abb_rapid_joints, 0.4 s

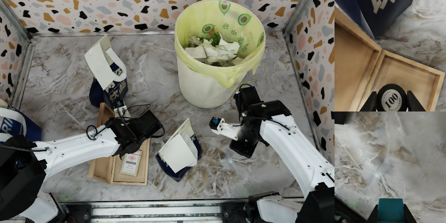R joints 10 77 50 -65 1 -48, 198 -270 89, -2 -2 -100, 85 -52 -1, 29. L joints -53 100 59 -38 -34 -68, 277 100 64, 54 21 -82, 33 -94 -2, 38. Camera -21 -40 843, 42 0 -91, -2 -100 -1
T_ROB_R: MoveAbsJ [10.5,77.0,50.5,-64.8,0.9,-47.7], vmax, fine, tool0;
T_ROB_R: g_MoveTo 28.9;
T_ROB_L: MoveAbsJ [-52.6,100.2,58.8,-37.5,-33.8,-67.7], vmax, fine, tool0;
T_ROB_L: g_MoveTo 38.2;

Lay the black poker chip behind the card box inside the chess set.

T_ROB_R: g_MoveTo 18.8;
T_ROB_L: MoveAbsJ [-52.6,103.0,55.5,-31.4,-33.7,-67.5], vmax, fine, tool0;
T_ROB_L: g_MoveTo 33.6;
